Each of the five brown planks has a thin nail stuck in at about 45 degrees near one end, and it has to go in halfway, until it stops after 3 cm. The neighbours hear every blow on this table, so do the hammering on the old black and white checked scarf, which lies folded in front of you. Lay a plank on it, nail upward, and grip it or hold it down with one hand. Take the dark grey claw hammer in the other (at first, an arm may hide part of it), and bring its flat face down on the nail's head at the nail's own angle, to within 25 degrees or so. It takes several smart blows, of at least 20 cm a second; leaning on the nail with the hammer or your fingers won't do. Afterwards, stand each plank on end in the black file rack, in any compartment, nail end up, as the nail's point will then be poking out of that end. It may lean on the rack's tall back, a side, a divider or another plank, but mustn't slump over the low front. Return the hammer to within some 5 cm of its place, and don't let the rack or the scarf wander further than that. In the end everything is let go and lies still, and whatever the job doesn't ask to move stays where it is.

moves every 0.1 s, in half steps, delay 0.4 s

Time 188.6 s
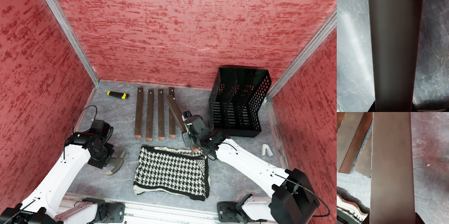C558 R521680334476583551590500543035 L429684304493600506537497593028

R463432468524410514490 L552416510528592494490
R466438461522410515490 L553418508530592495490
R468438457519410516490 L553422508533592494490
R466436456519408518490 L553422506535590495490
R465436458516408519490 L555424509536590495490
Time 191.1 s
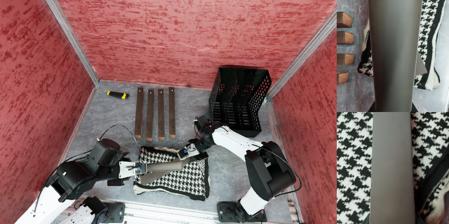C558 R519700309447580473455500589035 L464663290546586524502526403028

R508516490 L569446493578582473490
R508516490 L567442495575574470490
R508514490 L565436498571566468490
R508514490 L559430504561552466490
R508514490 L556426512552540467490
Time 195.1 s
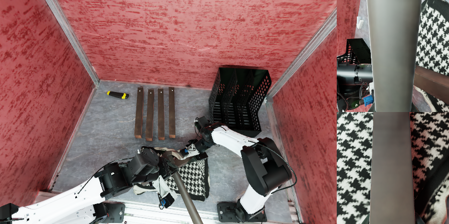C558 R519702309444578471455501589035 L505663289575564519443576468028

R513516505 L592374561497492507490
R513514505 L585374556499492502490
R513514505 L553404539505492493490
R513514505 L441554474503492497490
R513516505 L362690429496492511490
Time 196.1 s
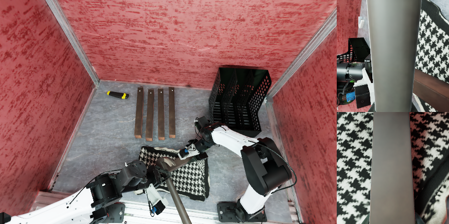C558 R519702309444578471455501589035 L495675282577560521447579470028

R513514505502500494490 L556402538506494491490
R513514505502500494490 L441554474503494497490
R513514505502500494490 L362692429495494513490
R513516505502500494490 L373688436491494516490
R513514505502500494490 L427612468492492514490
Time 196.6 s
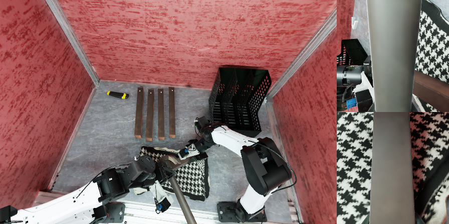C558 R518702309444577471455501589035 L504665287576561520445578470028

R515516506503500493490 L512484518495490507490
R515516506503500493490 L548446537494490510490
R513514505503500493490 L504416532494490509490
R513514505503500493490 L451394521500492500490
R513514505503500493490 L391398503503494499490
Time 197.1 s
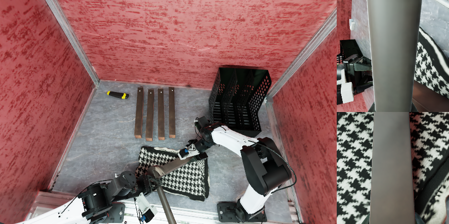C558 R518702309443577470455501589035 L490680279579558521448581472028

R513514505503500493490 L366424485499498508490
R513514505503500493490 L406474471492506514490
R513514505503500493490 L450510463487510516490
R513514505503500493490 L485528462486514514490
R513514505503500493490 L494528472487510512490
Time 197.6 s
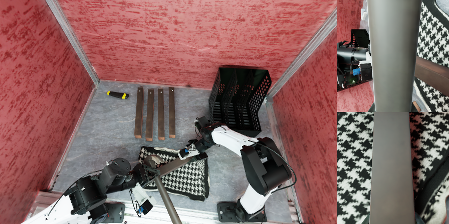C558 R518702309443577470455501589035 L485661286578557527451582469028

R513514505503500493490 L496516483493506506490
R513514505503500493490 L498508488496504505490
R513514505503500493490 L499504491
R513514505503500493490 L500502496
R513514505503500493490
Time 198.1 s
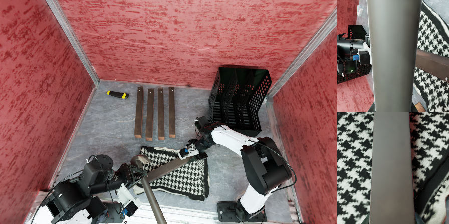C558 R518702309443577470455501589035 L476659283575561525447579467028

R513514505503500493490
R513514505503500493490 L501496503
R513514505503500493490 L501496503
R513514505503500493490 L501496503
R513514505503500493490
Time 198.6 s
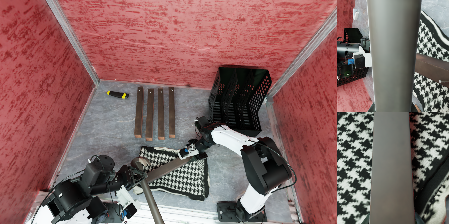C558 R518702309443577470455501589035 L476660282575563522445577467028

R513514505503500493490
R513514505503500493490
R513514505503500493490
R513516505502500494490 L546510508
R512516507501500498490 L593522516
R512516507 L626530525
R510516506 L631528544505488493490
R511516504 L601514549508482490490
R511516504 L575496543510484485490
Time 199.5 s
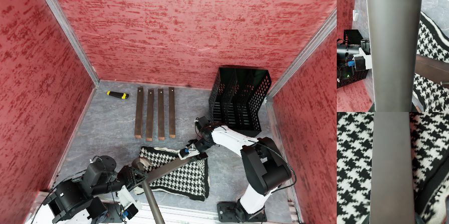C558 R518702309443577470455501589035 L479661281575564519443576468028

R511516504 L544480535510486485490
R511516504 L526476528510488487490
R511516504 L454560486508490490490
R511516504 L391646450506492491490
R510516506 L393644450503494497490
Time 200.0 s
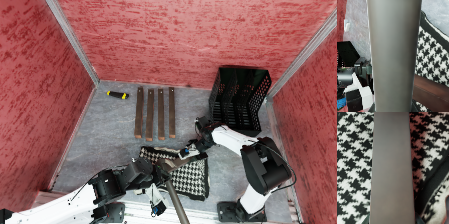C558 R518702309443576470455501589035 L499670283572568516439572467028

R510516506 L431602472498492506490
R513516505 L508500518494490510490
R513516505502500494490 L543460539492490514490
R513516505502500494490 L499428534493490512490
R513516505502500494490 L447398524500492500490
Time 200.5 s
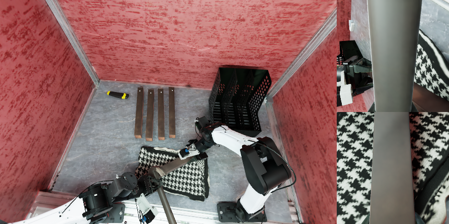C558 R518702309442576470455501589035 L490680278579557521448581473028

R513516505502500494490 L394396507503494497490
R513516505502500494490 L373418490
R513516505502500494490 L410470477492504514490
R513516505502500494490 L449512471489510517490
R513516505503500493490 L480534468488512514490
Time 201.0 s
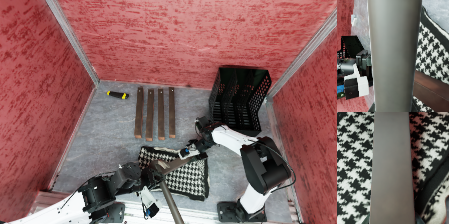C558 R518702309442575470455501589035 L490668283577560523448579468028

R513516505503500493490 L490536477489510511490
R513516505502500494490 L492524488493504506490
R513516505502500494490 L496516494
R513516505503500493490 L498514495
R513516505503500493490 L497514497
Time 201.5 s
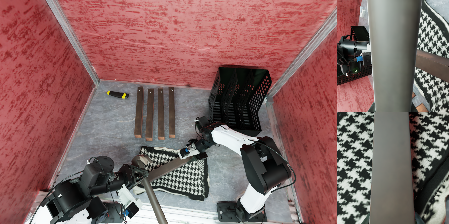C558 R518702309442575470455501589035 L477657283576560525448579468028

R513516505503500493490 L496512499
R513516505503500493490 L498512499
R513516505502500494490 L498506499
R513516505502500494490
R513516505503500493490
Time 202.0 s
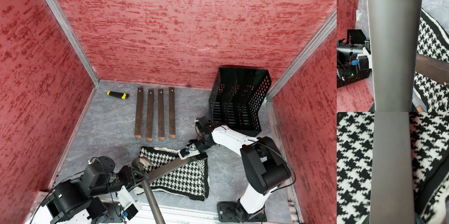C558 R518702309442575470455501589035 L477659281576562522446578468028

R513516505503500493490
R513508505503500493538
R513500505503500493538
R499494497507500483532 L509500473500514500490
R476478484506502479500 L518498445500528500490
R452468474513502468500 L525498422500540500490
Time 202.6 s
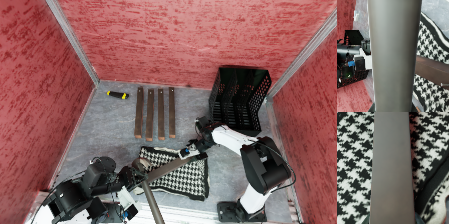C558 R518702310442576470454500589037 L477660281575563521445577467028

R440458472518504462500 L526498409500544500490
R436454476523508458500 L525496411500544500490
R440458482524514456500 L524496413500542500490
R447466481523516453500 L525496417500540500490
R453472479523518453500 L524494419501540498490
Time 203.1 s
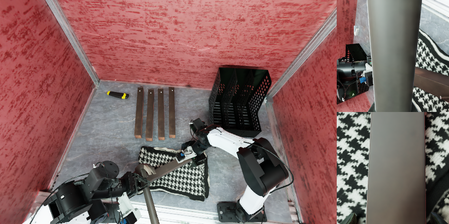C558 R517706308456586474451502587071 L480660273577563511441577475028

R461484478519518454500 L519492452501524498490
R473498476515518457500 L516490483501508496490
R487496480510518463500 L513486501
R493490484509516473500 L511484504503496493490
R500482489504514484500 L510484506502496494490
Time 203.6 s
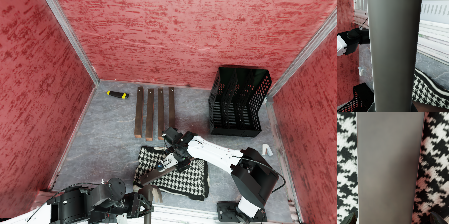C558 R503702304482598491448498586071 L484661254576563485435576495028

R502478490501510492500 L510486506504496495490
R500478489498508495500 L509486506
R496478488496506499500 L507486505
R494478487496506500500 L505488504
R495478485496504500500 L504490501
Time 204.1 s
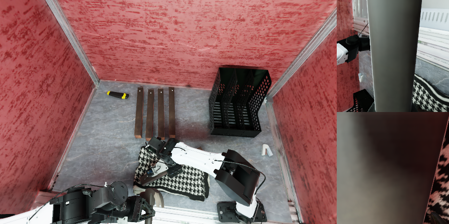C558 R499705302500600500452500588071 L484661252575564483435576496028

R494480487 L504490501
R494484489 L503490499
R497490492 L503492499
R498492495 L500494500
R496492499
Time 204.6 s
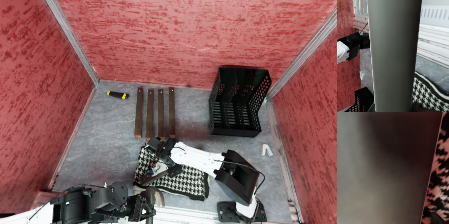C558 R500704302503600500454501589071 L485660253576563485436577497028

R496494500
R496494500
R497494503
R497494503
R497494503
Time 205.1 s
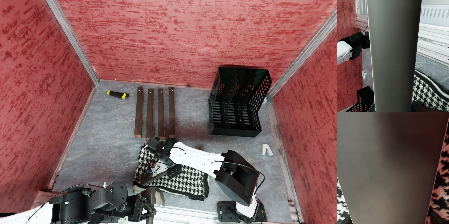C558 R500704300503600498455503589071 L486659253577562485437577497028

R497494503
R497496503
hold
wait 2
R499500502500500500460
R499500502500500500460
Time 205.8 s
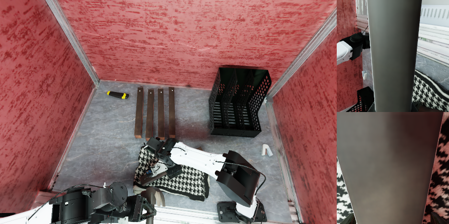C558 R499703300503600498455503589071 L486659253577562485437577497028

R499500502500500500460
R499500502502500501465
R499502502502500501466
R499500502502500501466
R499452504507508509490
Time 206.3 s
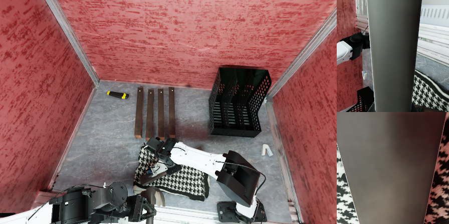C558 R499703300502600498455503589035 L486659253577562485437577497028

R499404504512516518490
R499358504516524524490
R501332503517528526490
R516342504519534527490
R534364507520536525490
R566398514519542527490
